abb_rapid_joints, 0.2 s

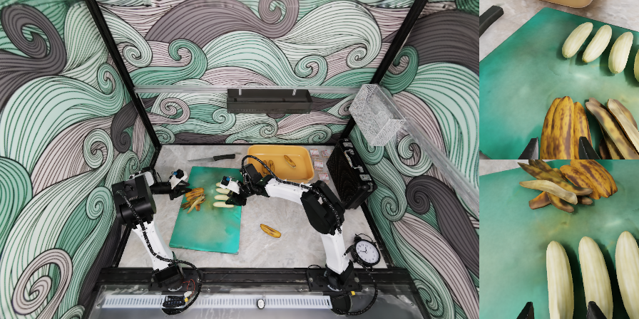R joints 42 122 84 -16 -33 -23, 321 111 72, 1 74 -67, 98 -15 -16, 40. L joints 24 118 73 -45 59 90, 389 315 65, 34 -79 -51, -92 -39 0, 30. Camera -134 62 892, 65 0 -76, 0 -100 0
T_ROB_R: MoveAbsJ [42.3,122.1,83.9,-15.6,-33.1,-23.5], vmax, fine, tool0;
T_ROB_R: g_MoveTo 39.7;
T_ROB_L: MoveAbsJ [24.0,118.4,73.5,-45.2,59.1,90.0], vmax, fine, tool0;
T_ROB_L: g_MoveTo 29.7;

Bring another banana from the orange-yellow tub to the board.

T_ROB_R: MoveAbsJ [40.6,119.0,89.6,-24.4,-34.1,-24.6], vmax, fine, tool0;
T_ROB_R: g_MoveTo 40.3;
T_ROB_L: MoveAbsJ [24.0,116.3,75.1,-49.2,59.3,89.9], vmax, fine, tool0;
T_ROB_L: g_MoveTo 30.6;
